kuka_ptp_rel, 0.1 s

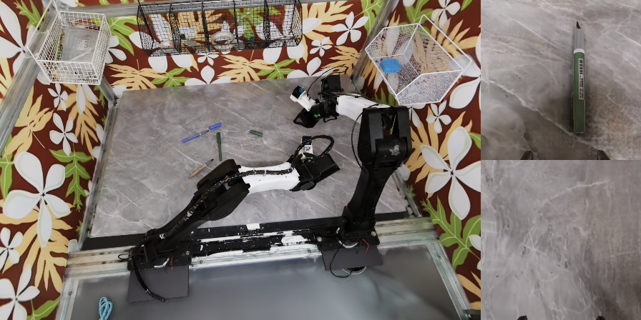R joints -2 111 76 -27 -26 -39, 458 -234 79, 43 43 -79, 71 -71 0, 42. L joints -73 139 111 -28 -36 -53, 269 -217 51, 69 -24 -68, -22 -97 11, 37. Camera -169 43 857, 51 -3 -86, -9 -100 -2

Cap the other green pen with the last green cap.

R: GRIP(43.0)
L: PTP_REL {A1 -0.24, A2 1.02, A3 1.67, A4 -0.52, A5 -0.13, A6 0.10}
L: GRIP(37.4)
